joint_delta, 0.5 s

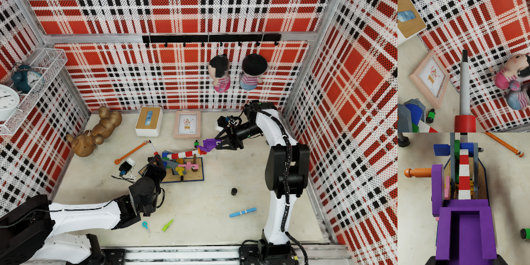R joints 3 115 102 -79 -57 -91, 373 -145 205, -5 83 -55, 100 6 0, 40. L joints -58 77 27 42 -56 -68, 296 92 213, 100 -4 -9, 6 -47 88, 15. Camera -133 -64 879, 64 0 -77, -1 -100 -1

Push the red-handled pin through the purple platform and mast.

R500500500500500500460 L406707595649615370485
